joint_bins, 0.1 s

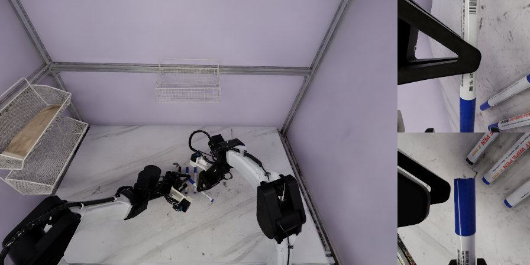R joints 21 115 94 -68 -33 -21, 330 -79 103, -18 52 -84, 62 -60 -51, 12. L joints -36 100 49 24 18 94, 352 -19 113, 49 -76 -44, -32 31 -90, 36. Camera -43 -49 823, 68 -3 -73, -1 -100 2

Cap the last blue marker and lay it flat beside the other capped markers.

129 129 130 128 133 134 0 133 124 126 126 128 128 100
